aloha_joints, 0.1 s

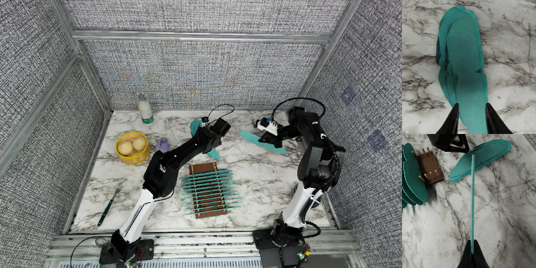R joints -18 112 93 -69 -45 -85, 396 -303 150, 24 66 -71, 94 -35 -1, 2. L joints -45 140 124 -46 -26 -49, 459 -57 83, 61 0 -80, 14 -98 11, 31. Camera -123 50 896, 61 -7 -79, -8 -100 3
[-0.790, 2.439, 2.167, -0.801, -0.445, -0.849, 0.33, -0.307, 1.948, 1.626, -1.198, -0.780, -1.490, 0.02]

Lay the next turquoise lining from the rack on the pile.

[-0.788, 2.199, 1.824, -0.594, -0.259, -0.450, 0.32, -0.307, 1.948, 1.626, -1.198, -0.780, -1.490, 0.00]
